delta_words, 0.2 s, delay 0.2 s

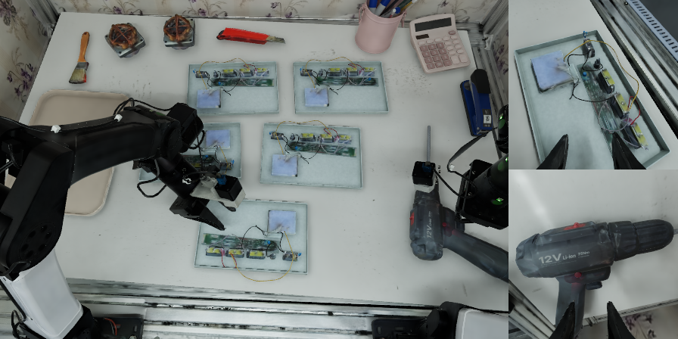R 363 622 206, 2 100 -1, 39 0 92, 30. L -65 665 210, 62 66 -43, -46 -14 -88, 39. Camera 718, -1 91 42, 100 1 0

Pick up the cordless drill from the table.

R left 2 near 20 ccw 4 tipleft 1 close 1 L right 0 open 1
